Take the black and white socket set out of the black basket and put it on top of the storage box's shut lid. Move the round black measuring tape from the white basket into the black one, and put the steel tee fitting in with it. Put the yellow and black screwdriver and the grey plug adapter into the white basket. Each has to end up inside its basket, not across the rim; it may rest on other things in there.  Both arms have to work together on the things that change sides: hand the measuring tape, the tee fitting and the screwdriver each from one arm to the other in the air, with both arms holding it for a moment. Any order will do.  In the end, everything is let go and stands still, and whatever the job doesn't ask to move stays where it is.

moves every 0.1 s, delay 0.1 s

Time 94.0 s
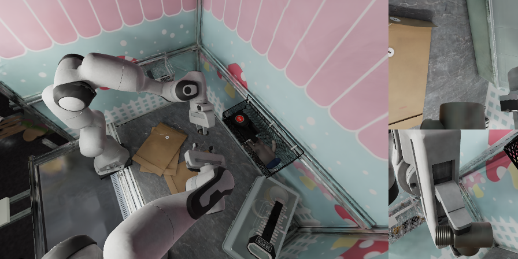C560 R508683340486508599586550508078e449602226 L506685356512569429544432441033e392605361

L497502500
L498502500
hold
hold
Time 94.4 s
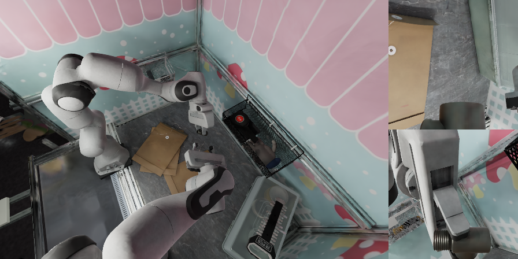C560 R508682340486508599586550508078e449602226 L505685355512570429544432441033e392605361

hold
hold
R500502511
R500503523
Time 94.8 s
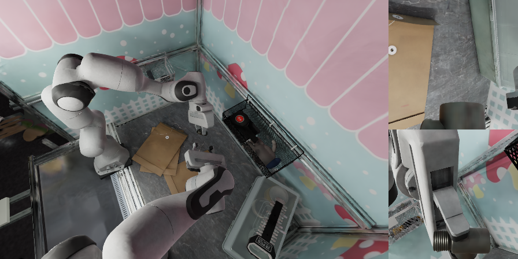C560 R508682340486508599586550508078e449602226 L505685356512570429544433441033e392605361

R501504536
R502508546498499500500
R503512546
R504515542
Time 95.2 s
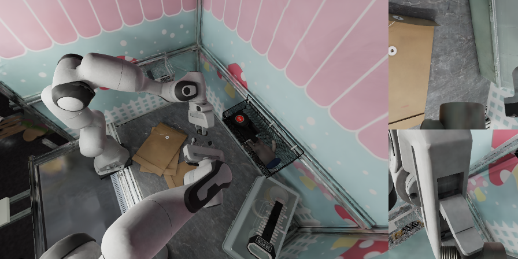C560 R506680348487508599586550508078e450602229 L505685356512570429544433441033e392605361

R505516536
R505515532
R505514524
R505512518
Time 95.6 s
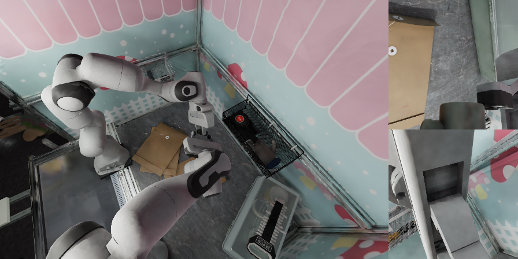C560 R506682356486509599586551508078e453603234 L505685356512570429544433441033e391605361

R505511513500500499460
R506511510500500499460
R501508509501499499460 L502501502
R499507509501498499460 L503502501
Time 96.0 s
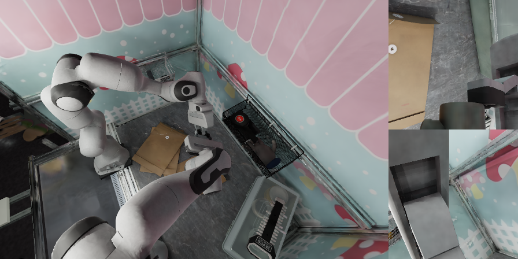C560 R507683357487510599586551506054e454603236 L505685355512570429544433441033e391605360

R499507509501498499460 L503502501
R499506509501498499460 L503502501
R499506508 L503501500
R499505506 L503500498
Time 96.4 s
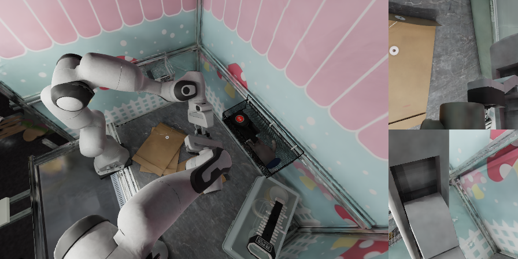C560 R507683358486509599586551507054e455604237 L505685357512571430545433440033e391605361

R499504503 L503499496
R499503502 L503498494
R499503501 L503498493
R499503501 L503498493
